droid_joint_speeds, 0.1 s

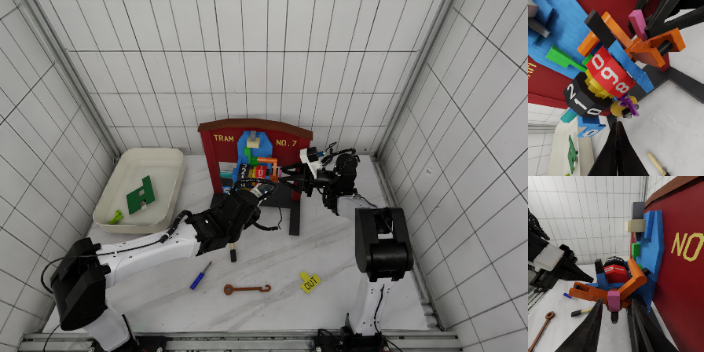R joints 2 111 66 51 -80 8, 425 -126 238, 14 99 1, 99 -14 -3, 36. L joints -54 97 73 -11 -38 18, 364 -10 207, 87 -16 -46, -43 -68 -59, 0. Camera -120 -62 880, 64 0 -76, 0 -100 0

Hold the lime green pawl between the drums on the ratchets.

[-0.01, 0.01, -0.01, 0.03, -0.01, 0.01, 0.61, 0.00, 0.00, 0.00, 0.00, 0.00, 0.00, 1.00]
